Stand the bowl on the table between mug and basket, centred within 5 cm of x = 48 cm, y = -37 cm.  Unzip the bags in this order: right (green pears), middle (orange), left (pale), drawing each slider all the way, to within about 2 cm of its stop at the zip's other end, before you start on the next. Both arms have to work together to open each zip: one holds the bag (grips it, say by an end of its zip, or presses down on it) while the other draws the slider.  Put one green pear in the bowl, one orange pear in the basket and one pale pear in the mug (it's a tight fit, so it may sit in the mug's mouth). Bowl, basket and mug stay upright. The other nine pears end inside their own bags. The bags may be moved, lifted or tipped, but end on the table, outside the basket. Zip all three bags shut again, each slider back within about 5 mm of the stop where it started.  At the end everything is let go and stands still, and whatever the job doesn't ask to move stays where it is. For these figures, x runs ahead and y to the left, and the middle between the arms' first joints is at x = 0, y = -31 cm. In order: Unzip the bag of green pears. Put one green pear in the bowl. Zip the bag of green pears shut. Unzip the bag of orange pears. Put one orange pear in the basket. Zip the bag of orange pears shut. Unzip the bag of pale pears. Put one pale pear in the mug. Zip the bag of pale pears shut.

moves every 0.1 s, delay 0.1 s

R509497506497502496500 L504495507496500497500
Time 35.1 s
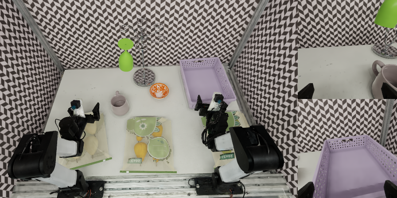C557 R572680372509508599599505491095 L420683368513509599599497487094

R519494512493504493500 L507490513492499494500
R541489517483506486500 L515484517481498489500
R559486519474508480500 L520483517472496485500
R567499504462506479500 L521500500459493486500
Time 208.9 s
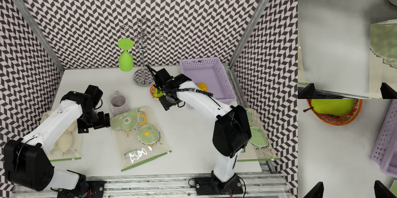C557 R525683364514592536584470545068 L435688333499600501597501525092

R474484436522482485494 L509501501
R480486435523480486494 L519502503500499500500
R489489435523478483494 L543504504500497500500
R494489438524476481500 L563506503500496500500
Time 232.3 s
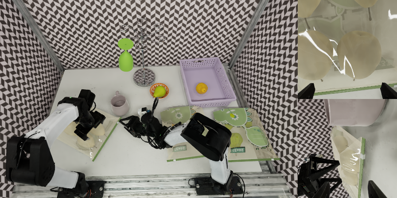C557 R461695344412532535529595485051 L429698336502600502556497583092

R494498494500493500500 L491533476485501505500
R495497496500495501500 L491533476485501505500
R496496498500497501500 L491533476485501505500
R496495499500497502500 L491533476485501505500
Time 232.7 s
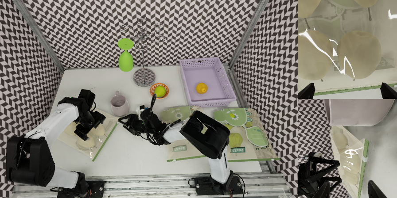C557 R461696344411533530530594485051 L429698336502600502556497583092

R496494500 L491533476485501505500
R496494501 L490533476485501505500
R497496501 L491533476485501505500
R499498501 L491533476485501505500
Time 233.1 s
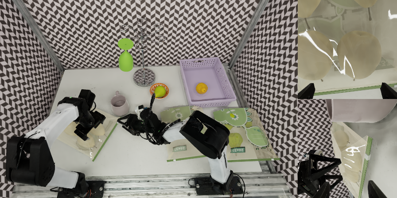C557 R459695344410532528529595486051 L429698336502600502556497583092

L491533476485501505500
L491533476485501505500
R501511504501501500495 L491533476485501505500
R502523508501501500495 L491533476485501504500
R502533511501501500493 L491533476485501504500
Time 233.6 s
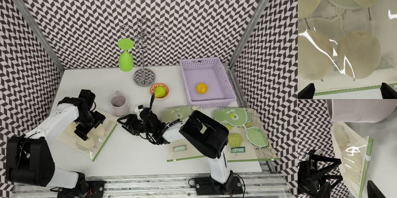C557 R459696344409532528529595486048 L429698336502600502556497583092

R504534514501501501493 L491533476485501504500
R496516515502501502493 L491533476485501505500
R487499513504501504493 L491533476485501505500
R479488511504500504493 L491533476485501504500
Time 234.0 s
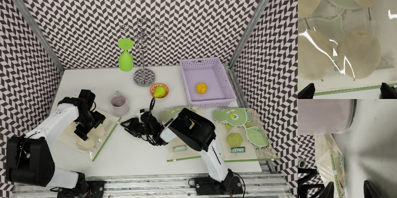C557 R460710347411536528533593483038 L429698336502600502556497583092

R478488510504500504495 L491533476485501504500
R486496505 L491533476485501505500
R494503499 L490533476485501505500
R499506496499501498495 L491533476485501504500
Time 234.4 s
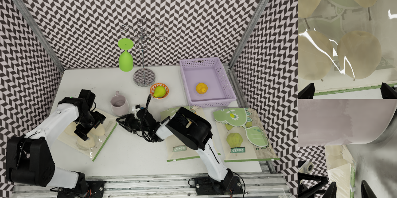C557 R454706351409530529528595487033 L429698335502600502556497583092

R500504497499501499495 L491533476485501504500
R500504497499501499493 L491533476485501505500
R500504498499501499493 L491533476485501504500
R500504498499501499493 L490533476485501504500
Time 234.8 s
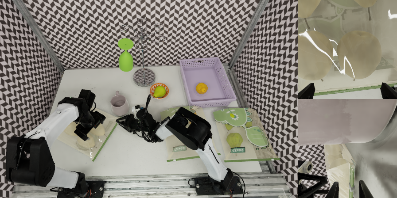C557 R454706351409530529528595487025 L429698335502600502556497582092

R501504498499501499493 L491533476485501504500
R501504499499501499493 L491533476485501505500
R502504500499500499493 L490533476485501505500
R502503499499500499494 L490533476485501504500
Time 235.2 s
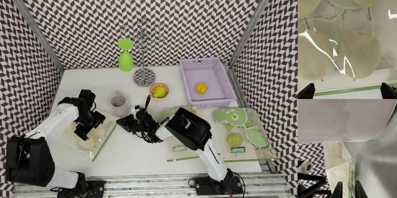C557 R454706350409531529528595487015 L429698335502600502557497582092

R501502499499500499495 L491533476485501504500
R501501500499500500495 L491533476485501504500
R501500500499500500495 L490533476485501505500
R501500500500500500495 L490533476485501505500
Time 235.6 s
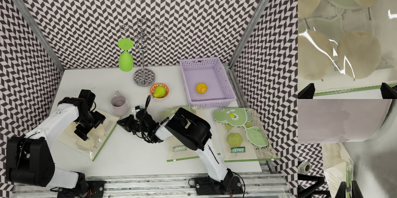C557 R454707350410532529529595487008 L429698335502600502557497582092

R501500500500500500495 L491533476485501504500
R501500500500500500495 L491533476485501504500
R497500494500500500506 L490533476485501505500
R494500487 L490533476485501505500
R494500488 L491533476485501504500
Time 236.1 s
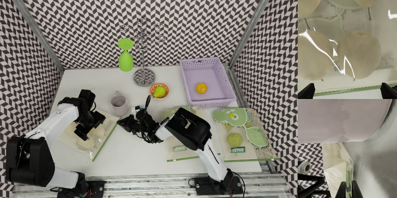C557 R454707350410532529529595487007 L429698335502600502557497582092

R495500490 L491533476485501504500
R497500494 L491533476485501504500
R498500495 L491533476485500504500
R498500496 L491533476485500504500
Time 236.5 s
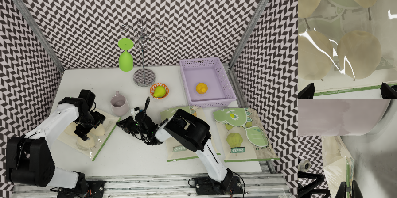C557 R453707348410531530528595487007 L429698335502600502557497582092

R498500496 L491533476485500504500
R499500496 L491533476485501505500
R500500497 L491533476485500504500
R500500498 L491533476485500504500
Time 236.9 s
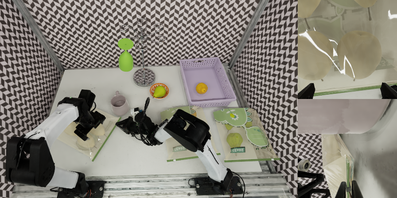C557 R452707348410531530528595487007 L429698335502600502557497582092

L491533476485500504500
L491533476485500504500
R495501489499500499490 L491533476484500505500
R490501479 L491533476484500504500
R481501462 L491533476485500504500
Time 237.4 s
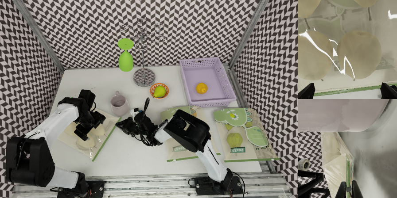C557 R452707346410532530529595487007 L429698335502600502557497582092

R475501452 L491533477485500504500
R471501445 L491533477485500504500
R470502443 L491533477485500504500
R470502443 L491533477485500504500
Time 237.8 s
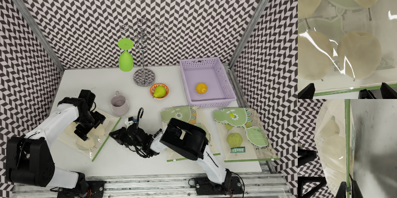C557 R444707331410532530530595487007 L429698335501600502557498582092

R470502443499499501494 L491533477485500504500
R470502445 L491533477485500504500
R468503443499497501494 L492533480486500504500
R470503448500496502494 L492533481487500504500
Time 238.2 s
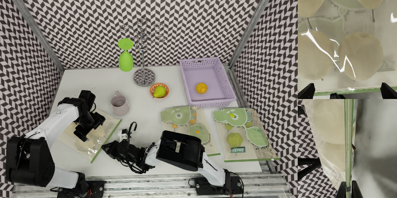C557 R437707316412533533530594486007 L428698334501600500557500582092

R474503455500496502494 L492532482487500504500
R482503470500495502494 L492532482487499504500
R487503481499495502494 L492532482487499504500
R490502491500496502524 L492533482487499504500
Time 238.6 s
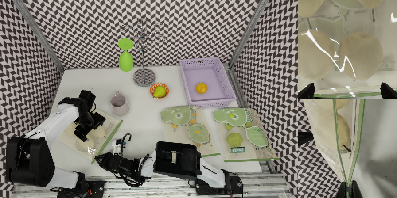C557 R432707304412533533530594486007 L429698334501600499558500582092

R491502494500496502524 L492533482487499504500
R491502495500497502518 L492532482487499504500
R492499501501499503500 L492532482487499504500
R494496505501500503500 L492532482487499504500
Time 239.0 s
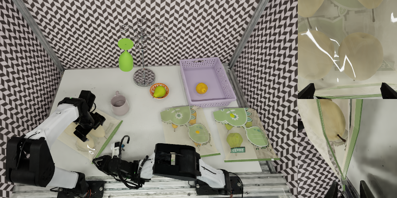C557 R431709300411535528532594486029 L429698334501600499558500582092

R496494505501500503500 L492532482487499504500
R497492506501501504500 L492532482487499504500
R498493505501501503500 L492532482487499504500
R508495499 L493524490491499503500
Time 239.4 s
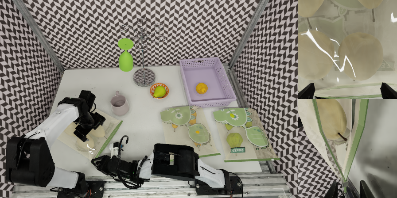C557 R430708300410533528530594486029 L429698334501600499558500582092

R519496493 L494516498496499503500
R526493497510499498500 L495506505499499502500
R526484504518498497500 L495499509501499502500
R520472515531495496508 L493487510
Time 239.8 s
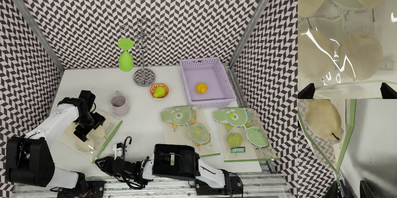C557 R435710299410534528532594490029 L429698334501600499558500582092

R517467524541493495508 L491474512
R517468530547493493510 L474475522502497503500
R518471532550492491506 L458484527501497504500
R519476528552492488508 L438496535499496506500
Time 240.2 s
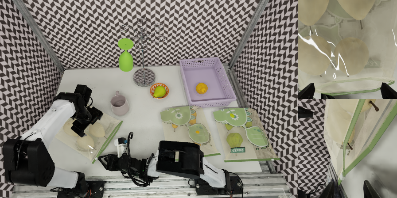C557 R440707306410529532538589525040 L425691339501600504555496583092

R519479525552491486505 L428502541498497507500
R520483523552491484507 L423501548500498508500
R520486523552491483505 L420500550501498508500
R521491522551491482508 L423499548501499508500
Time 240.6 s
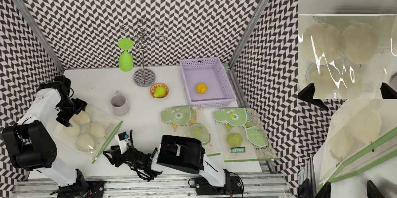C557 R446706315411526538546560566049 L404690351498600504547497588092

R522495520550491480505 L425500545500499508500
R520499515543493482505 L443510532499500506500
R517503511535494484500 L460520520498501505500
R511503505523495489500 L480536507497502504500
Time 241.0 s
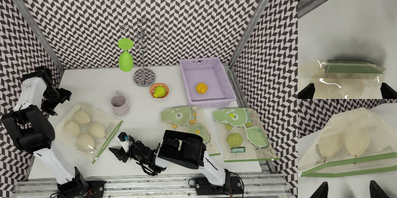C557 R451706322412523542546517587056 L383690365493599507543497590092

R508504501513497493500 L490547504498502504500
R506504499506498496500 L495545502499501503500
R505504499502499497500 L498538502499501503500
R505505499 L495522508501500504500
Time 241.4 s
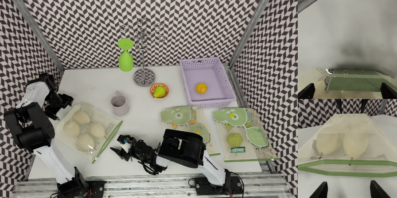C557 R452705323412521543544500590057 L382700363494600503544500590092

R505505499 L493514509502500504500
R505505499 L494510508501500504500
R503503500 L494510505500500504500
L495509503499500503500
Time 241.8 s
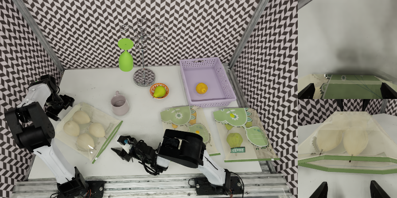C557 R453706323412522543544499590057 L382703364493600506544498590092

L495509503499500503500
L495508502
L497508501
L498505500
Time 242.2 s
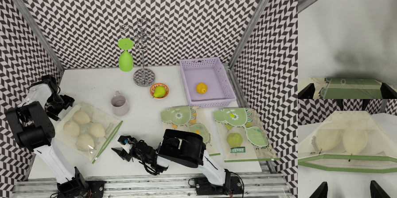C557 R454706323412522543544499590057 L381704365490599505544499590092

hold
hold
hold
hold
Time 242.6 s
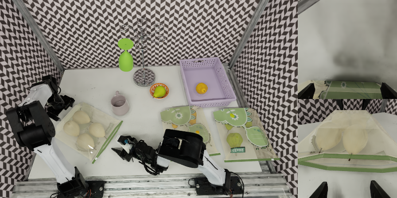C557 R454707323413523543544499590057 L381705365490599505544500590092

R500498500
R500498500
R497501508501504502515 L505500500499504500500
R494504516501508503515 L510500501499508500500
R488504518501507503508 L509500501499507500500
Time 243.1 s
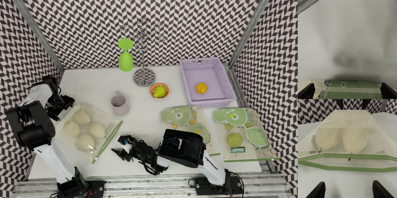C557 R453707323413523543544499590067 L381705365490599505545500589092

R485504518501506502500 L506499500500506500500
R484502517501504501500 L501498500500503500500
R482503516500503500500 L500498499
R481507516 L499497500
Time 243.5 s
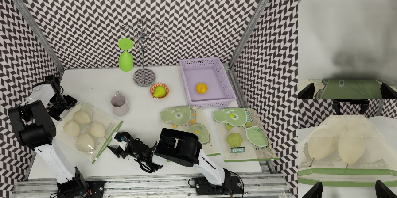C557 R448706327414519546547499588071 L383706365490599505549501587092

R481511516499502498500 L499497500
R479511516500502498506 L500497500
R477511516500502499506 L500497500
R478510515500501499505 L504499496499501498500
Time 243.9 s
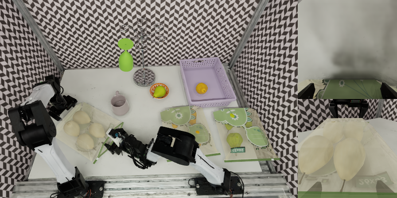C557 R441706332414518548548499587075 L383706365490599505550501587092

R480509515 L508500493497501496500
R482508514 L508500493497501496500
R481507514 L508500494498501497500
R482507512 L507500494498500497500
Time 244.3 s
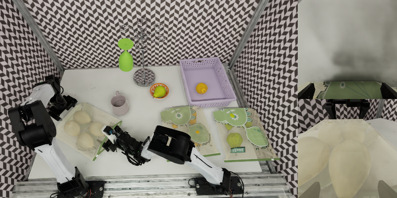C557 R435706336415518549549499587078 L383706365490599505550501586092

R482507512 L508500492497500496500
R487506509 L511501489495501495500
R491505506 L514502486494501494500
R494502504 L517504484493501493500
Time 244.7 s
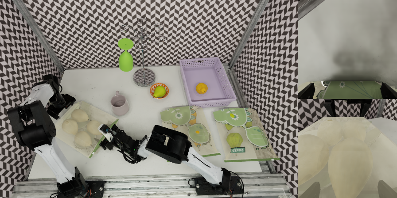C557 R431708338415520549550499587078 L380705367486599508550500587092

R494501504 L517504484493501493500
R495501504 L517504484493501493500
R495501504 L517504484493501493500
R495500505 L517504484493501493500
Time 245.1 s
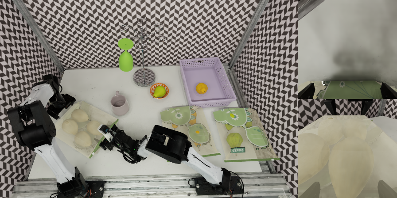C557 R431709338415521548549499587078 L380705367486599508550500587092

R496497506 L517504485494500493500
R497493507501502503500 L516504485494500493500
R498490507501503504500 L516504485494500493500
R498490507501503504500 L516504485494500493500
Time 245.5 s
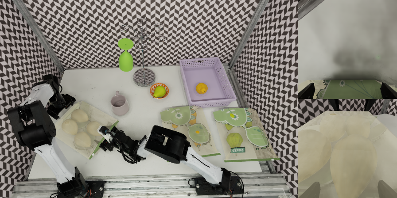C557 R430711337414522546547498588078 L380705367486599508551500586092

R496488509501503504491 L519505482492500492500
R493486510501503504491 L523505479491500490500
R491485513501504504494 L523506479491500490500
R492490514500504502500 L519505483493500492500
R494495509 L515504486494501494500
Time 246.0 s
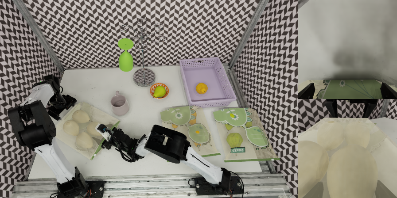C557 R428708339414520547548499588069 L382705366489599506550500587092

R497498506 L514504486494501495500
R499500505 L514504486494501495500
R499499505 L514504485494501494500
R499499505 L514504485494501494500
